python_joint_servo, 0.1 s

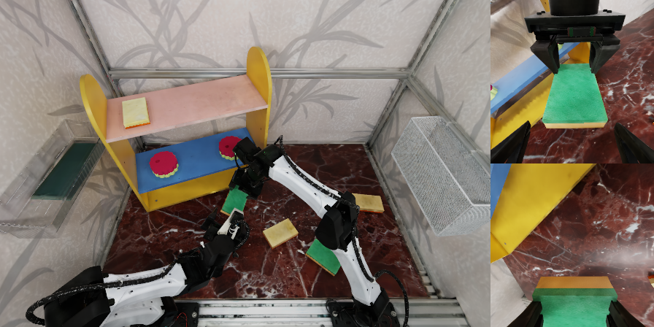R joints 43 133 133 -70 -12 63, 361 80 149, 10 39 -92, -28 -87 -40, 57. L joints -58 64 19 23 -46 9, 257 116 152, 95 -17 -27, -27 -87 -42, 93. Camera -116 60 879, 64 0 -77, 0 -100 0
right.servo_j([0.752, 2.325, 2.330, -1.224, -0.214, 1.097])
right.gripper.move(0.057)
left.servo_j([-1.019, 1.109, 0.326, 0.395, -0.807, 0.163])
left.gripper.move(0.093)

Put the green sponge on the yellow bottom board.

right.servo_j([0.752, 2.325, 2.330, -1.224, -0.214, 1.098])
right.gripper.move(0.045)
left.servo_j([-0.957, 1.185, 0.341, 0.529, -0.729, 0.216])
left.gripper.move(0.094)
